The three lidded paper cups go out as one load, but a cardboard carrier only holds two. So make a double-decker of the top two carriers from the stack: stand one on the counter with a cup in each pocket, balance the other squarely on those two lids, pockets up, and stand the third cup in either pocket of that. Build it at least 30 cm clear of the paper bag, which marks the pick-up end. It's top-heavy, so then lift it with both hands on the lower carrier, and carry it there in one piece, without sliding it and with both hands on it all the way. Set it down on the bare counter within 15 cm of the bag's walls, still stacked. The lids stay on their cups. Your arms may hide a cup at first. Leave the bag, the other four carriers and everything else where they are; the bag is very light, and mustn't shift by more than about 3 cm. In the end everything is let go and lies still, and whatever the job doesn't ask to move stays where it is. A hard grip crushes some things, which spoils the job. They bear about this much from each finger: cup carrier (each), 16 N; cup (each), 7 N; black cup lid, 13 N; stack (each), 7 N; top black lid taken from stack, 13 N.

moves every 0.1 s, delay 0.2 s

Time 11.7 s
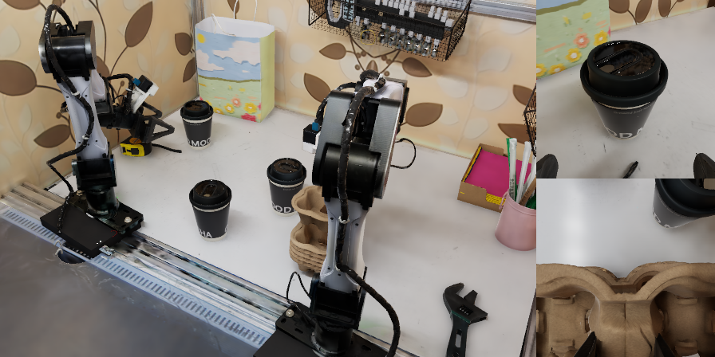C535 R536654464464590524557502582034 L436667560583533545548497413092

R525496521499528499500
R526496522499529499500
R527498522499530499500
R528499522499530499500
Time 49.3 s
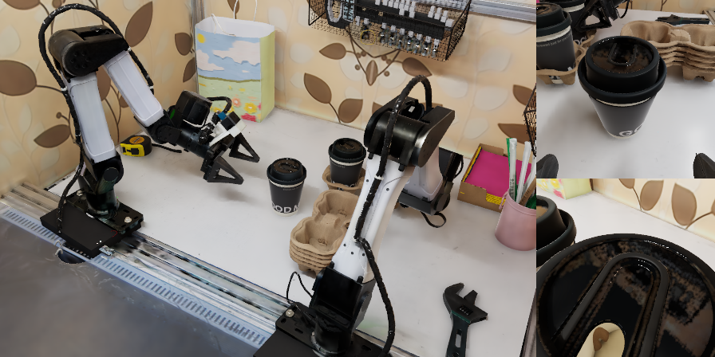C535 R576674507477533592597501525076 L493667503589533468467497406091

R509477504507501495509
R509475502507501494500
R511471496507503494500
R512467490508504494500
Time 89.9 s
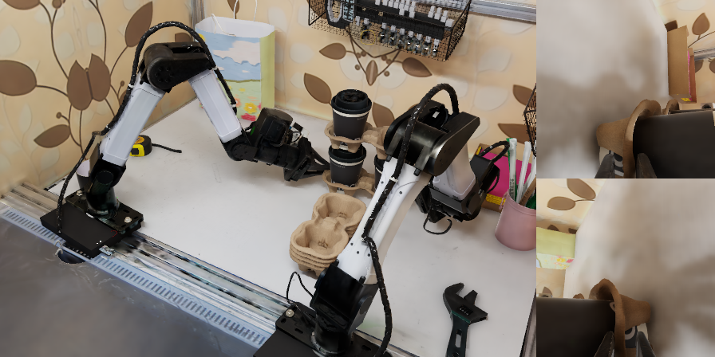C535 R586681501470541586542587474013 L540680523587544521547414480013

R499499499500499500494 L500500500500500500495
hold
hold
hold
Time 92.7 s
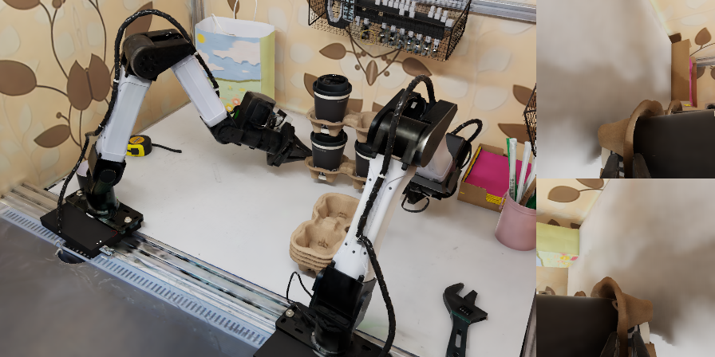C535 R573676512467544583542586471007 L528675534586547521550415482007

R484480529506501499500 L481478518504501496500
R484481529506501499500 L481478519504501496500
R484483529505501499500 L481480518504501496500
R483486529505501500500 L480482518503501496500
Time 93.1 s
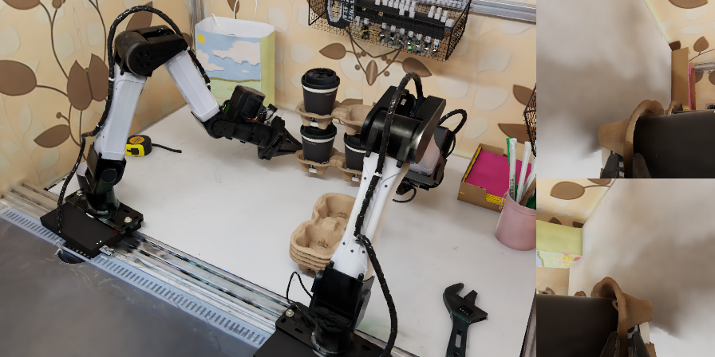C535 R568674518468544584543586472007 L523674540586546521550415482007

R483488529504500500500 L480483517503501497500
R483489529504500500500 L480484517503501497500
R482488529504500500500 L479483517504501497500
R482489528504501501500 L479483517504501497500
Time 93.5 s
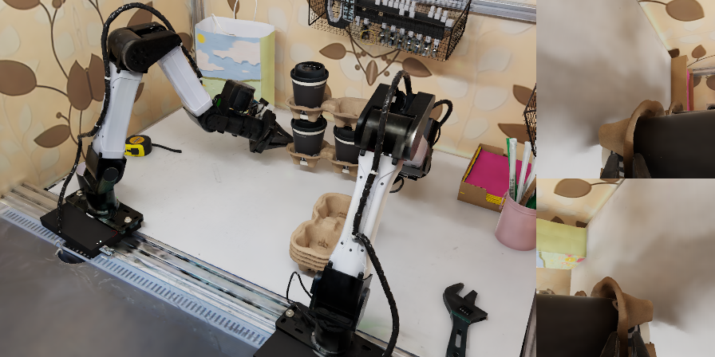C535 R563672525467544584544585472007 L517673546586546522549415483007

R482490527504501501500 L479484516504501497500
R482492527504501501500 L479485516504501497500
R482492528504501501500 L479485516504501497500
R482492528504501501500 L480484517504501497500
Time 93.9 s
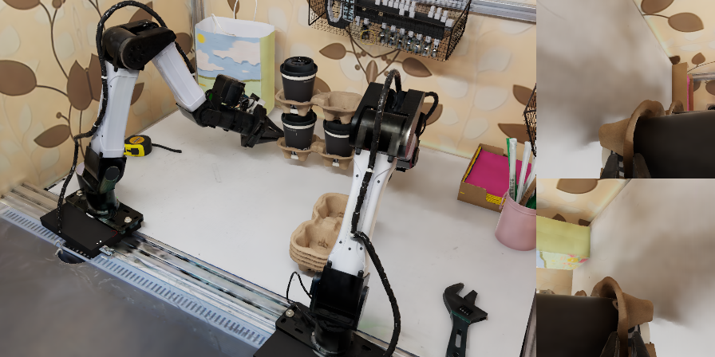C535 R557672531467545583545585472007 L511672552586545522549415484007

R482491528504501501500 L480484517504501497500
R482492528504501501500 L480484517504502497500
R482492528504501501500 L480484517504502497500
R482492527504501501500 L481484517504502497500
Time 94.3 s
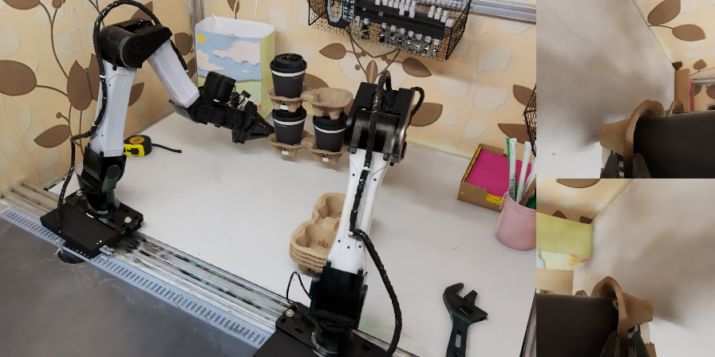C535 R551672537466545583545585473007 L505673558586546523550415485007

R483492527504502501500 L482484517504502497500
R484492527504502501500 L483483517505502497500
R484492528504502501500 L483483518505502497500
R484493527503502501500 L483484518504502497500
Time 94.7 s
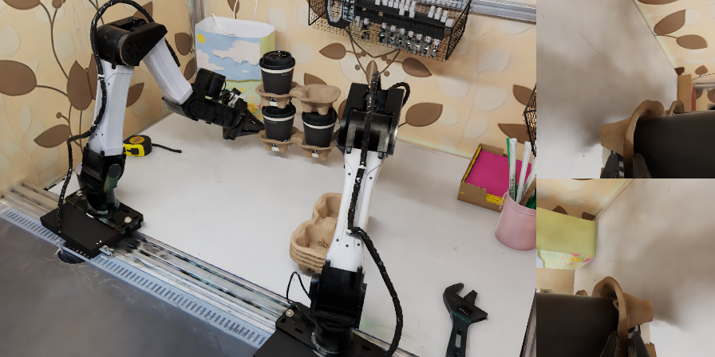C535 R545673544464545582546585474007 L499673564586546524550415485007

R484494527503502501500 L483485518504502496500
R484495526503502501500 L484486518504502496500
R484497526502503501500 L484487518504502497500
R484498525502503501500 L484489518503503497500
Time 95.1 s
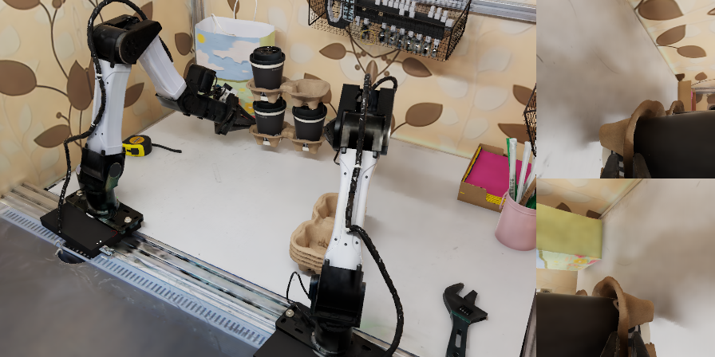C535 R539672551463544582546585476007 L493672570585545526550414485007

R484499525502503501500 L484490519503503497500
R483501524502502501500 L485492518504503497500
R484503523502502501500 L486494517504502497500
R486505521502502501500 L488496516504502497500
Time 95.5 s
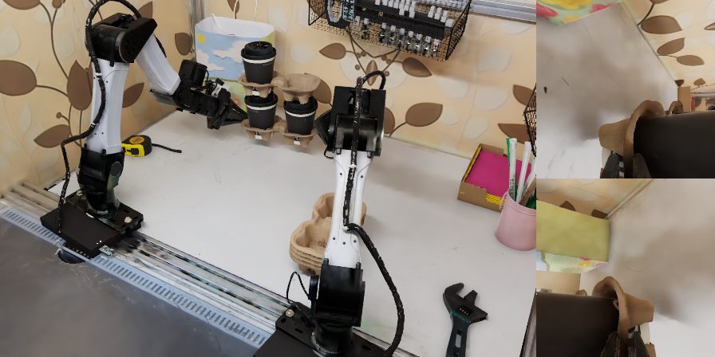C535 R533671557463543582547585477007 L487672576585544527549414485007

R487507520503502502500 L489498515504502497500
R489509516503502502500 L491500513504502497500
R491510514503502502500 L493501510504502497500
R494506511503502501500 L497497508505502497500
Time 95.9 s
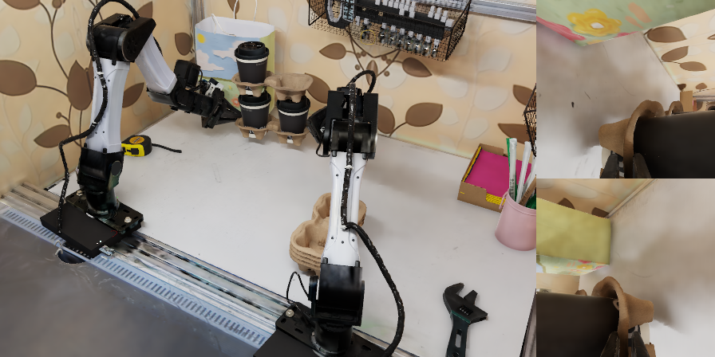C535 R530674562463543582547585477007 L483675580585545527549414486007

R496503511504502501500 L499495508505502496500
R497500510505502501500 L500492508506502496500
R497500510505502501500 L500493508506502496500
R497499510505502501500 L499491507506502496500
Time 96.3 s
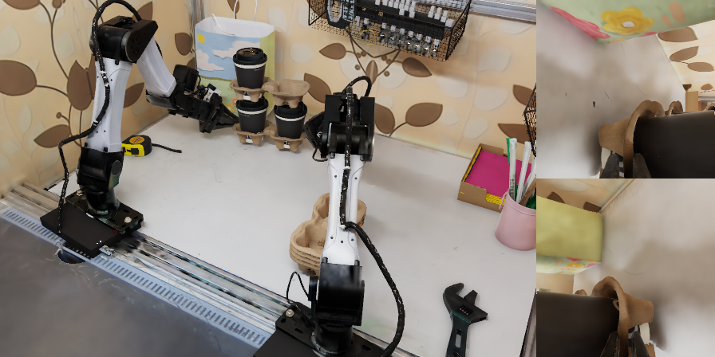C535 R529679562463545581547585475006 L482679581585546526550414487007

R497499509505502501500 L499492506506502496500
R497501508504502501500 L499494505505502497500
R497501508504502501500 L500494505505501497500
R497502508504502501500 L499495504504501497500
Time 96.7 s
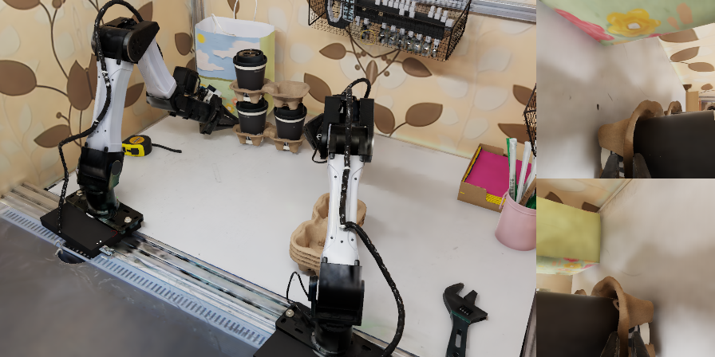C535 R528680562463544582547585475006 L482680581585545526549414486007

R497503507504502501500 L499496504504501497500
R497502507503502501500 L499496503503501498500
R497502506503502501500 L499496502503501498500
R496502506503501502500 L499496502503501498500
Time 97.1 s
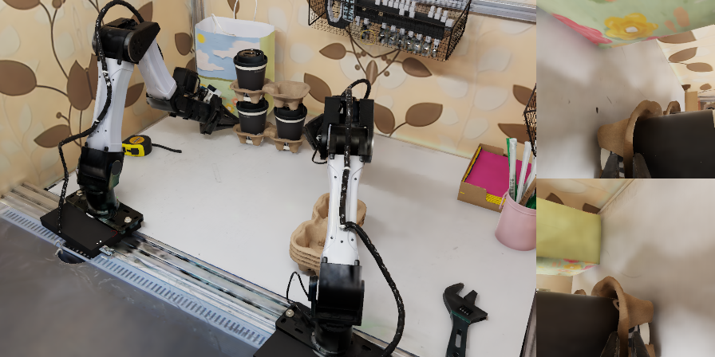C535 R529680563463543582547585476006 L482680582586544527549414485007

R496501506503501502500 L499496502502501498500
R496501506503501502500 L499496502502501498500
R497500505502502501500 L499497501
R497499504 L499497500
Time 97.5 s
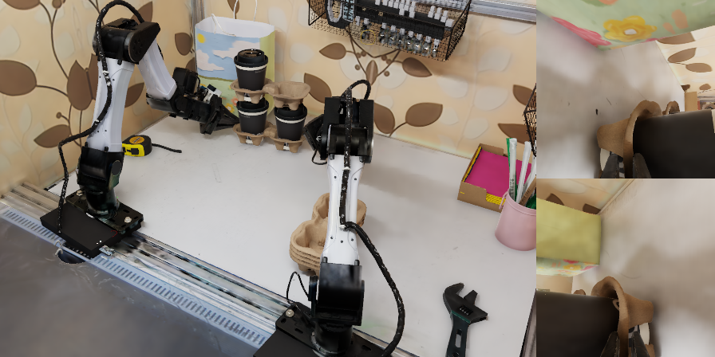C535 R528681563463543583546586477006 L482679582586543528548414484007

R498498503 L500497499
R500498502 L502498498
R501498502 L502498497
R501498501 L502498498
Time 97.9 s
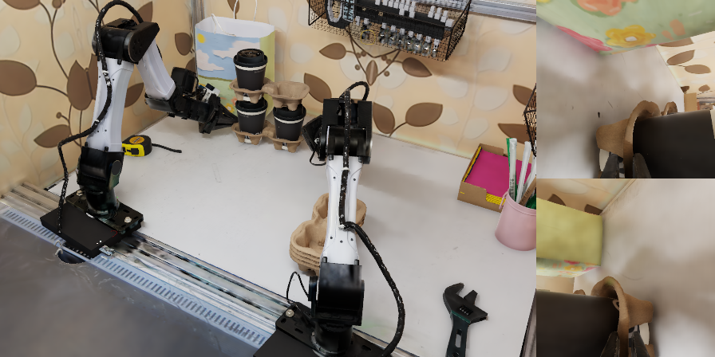C535 R527681564463541583546586478006 L481679583586542528548414484007

R501498501 L501498498
R501498501 L501499498
R501498501 L501499498
R501498500 L501499498
R501498500 L501499498
R501498500 L501499498
R501498500 L501499498
L501499498
L501500498
L501499498
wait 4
R507499501501501500500 L497500503501498501500
R514499502501503499500 L494500507502496501500
R515498502501504499512 L494500507502497501500
R515498503501504499512 L494500507502497501500
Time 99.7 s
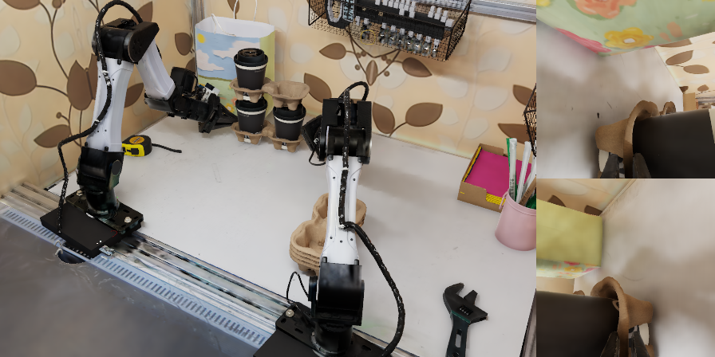C535 R527681564464542583546586477006 L481679583586542528547413483007

R512497503502504498508 L494500507502496502500
R510496503502502498500 L494502509502495503500
R512496502503502499500 L493502510502494503500
R513495502503502499500 L493502510502494503500
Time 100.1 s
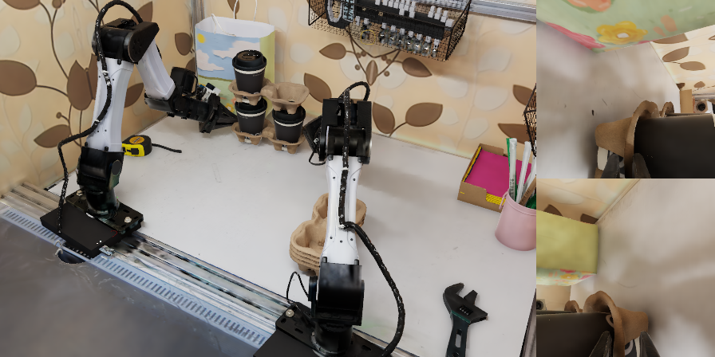C535 R530681565469542585546585474018 L481678582588540526546413483006

R516495502503502499500 L494502509502495503500
R519496501502503499500 L495502508502495503500
R521496500502503499500 L495501508502496502513
R522496499502503499500 L495499508503496502513
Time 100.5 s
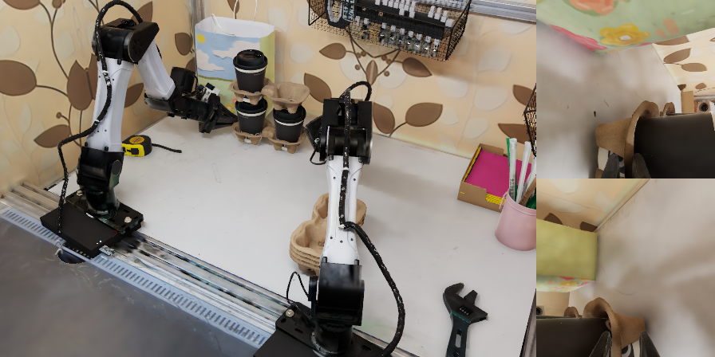C535 R533681566472542586546585474018 L481679583587541528547413483006

R521493493501503499500 L496498507503497501507
R520491488500502499500 L497497506502498500500
R518488480499502500500 L495497506502497500500
R517477476500501500500 L494498507502497500500
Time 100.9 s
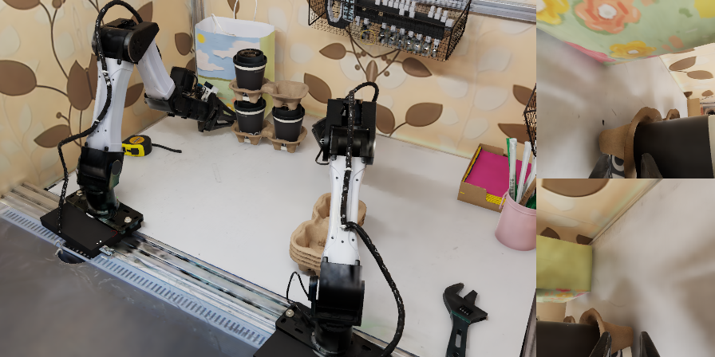C535 R538683565477543587546584470018 L480679586584542533550415482019

R514469480 L491498509502496500500
R511466486504500500500 L489498509501496500500
R507473492504499500500 L487498509501495500500
R503482495503498500500 L486498508501495500500
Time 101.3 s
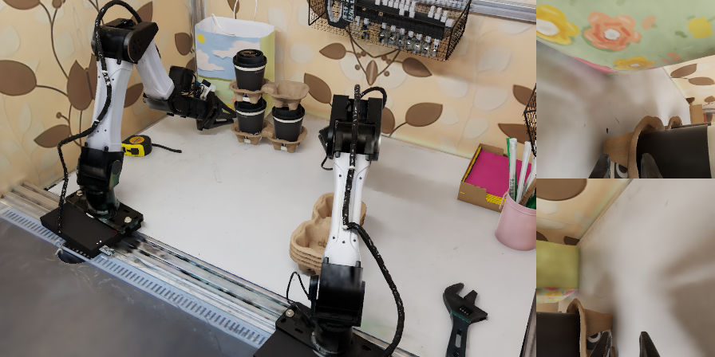C535 R542681559480546586544583466018 L478678589583542537551416482019

R502487496 L482496505500495500500
R503487496 L480493502500495500500
R502487496 L484492500500497499500
R502487496 L486491498500498499500
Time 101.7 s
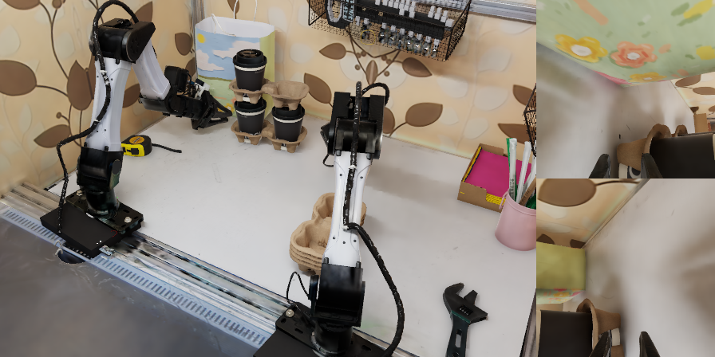C535 R542679558480546587544583467018 L473678591580543543553417484019

R502487497 L489492496500498499500
R501487499502498500500 L489494494
R499491500 L490493495
R497497500 L491493496500499499500
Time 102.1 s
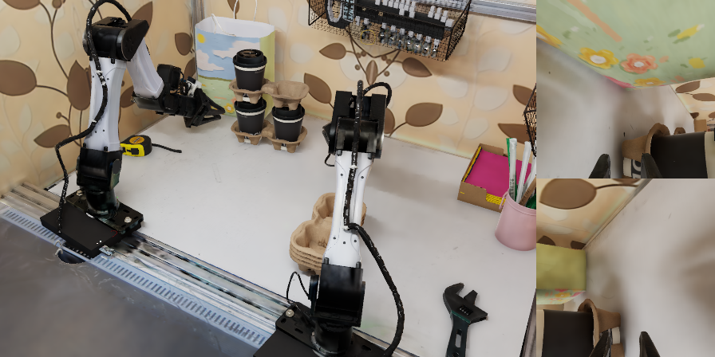C535 R544677557480545587544584467018 L469677590578542546553417486019

R498502500 L493494496
R499503500 L494495495
R499503500 L493495495499499499500
R500503500 L494496495
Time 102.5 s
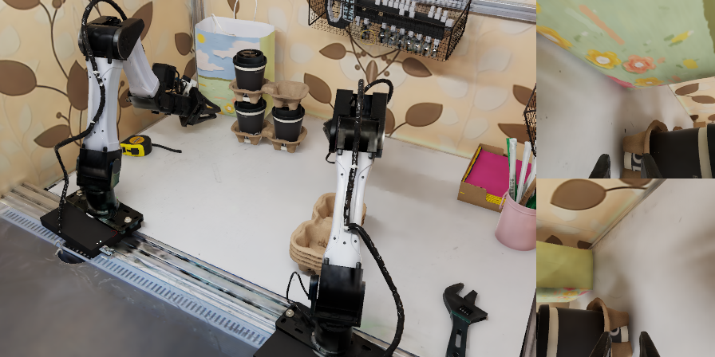C535 R543675557479544587544584469018 L466675590577542548554417486019

R500503500 L496497495
R500503500 L498498497
R500503500 L499499497
R500503500 L499499497
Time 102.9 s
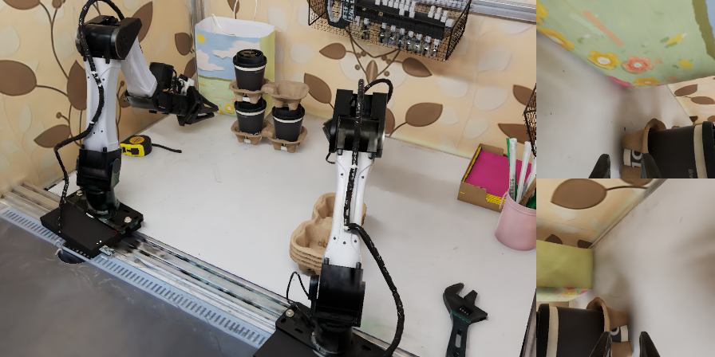C535 R543676557479544587545584469018 L465674590577542548554417486019

R500502500 L499498498
L499498498
L500500498
L500501497
L501502497
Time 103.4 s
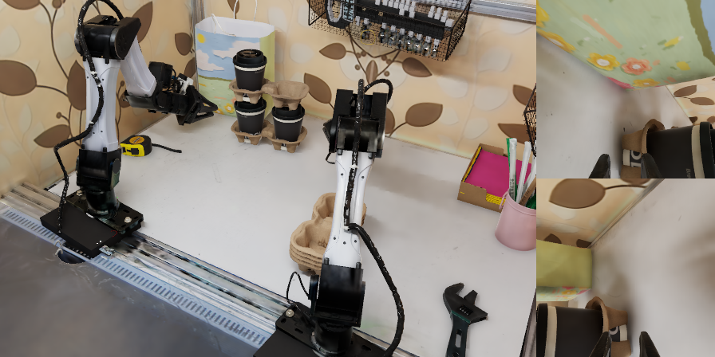C535 R543676557479544587545584468018 L464673590577541549554417486019

L501502497
L501501498
hold
hold
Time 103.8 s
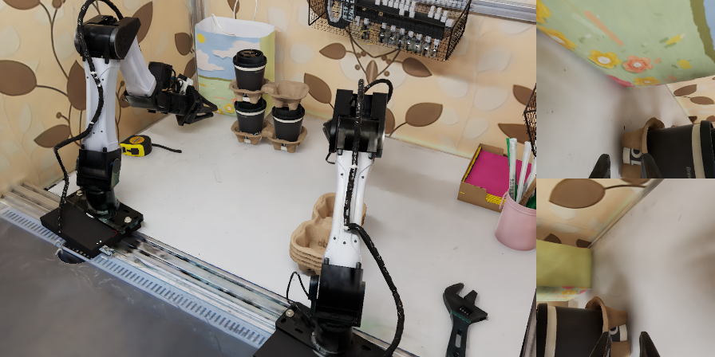C535 R543676557479544587545584468018 L464674589577542548553416487019

hold
hold
hold
hold
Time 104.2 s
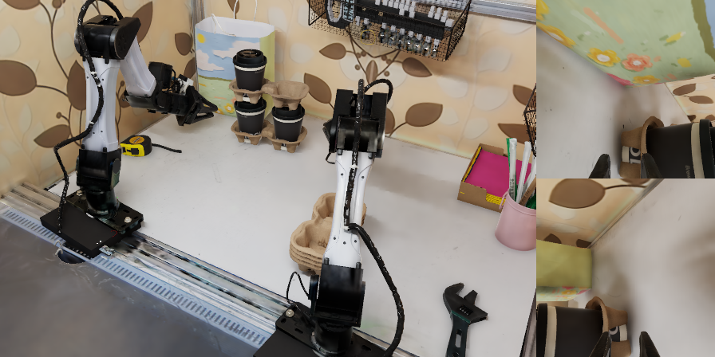C535 R543676557479544587545584468018 L465674589577542548553416487019

hold
hold
hold
hold
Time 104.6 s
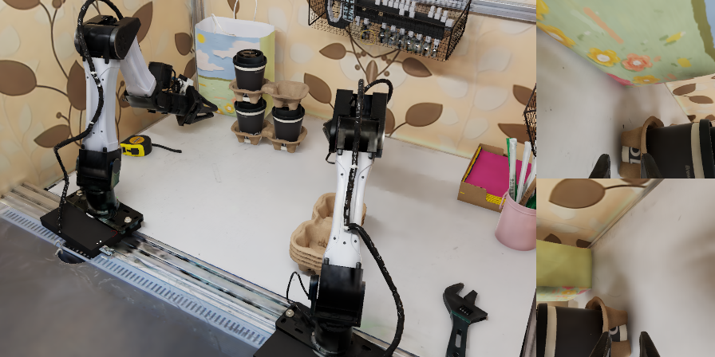C535 R543676557479544587545584468018 L465674589578542548553416487019

hold
hold
hold
hold
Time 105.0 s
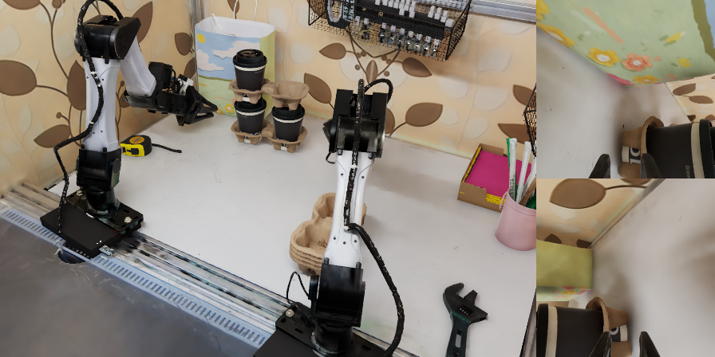C535 R543676557479544587545584469018 L465674589578542548553416487019

done
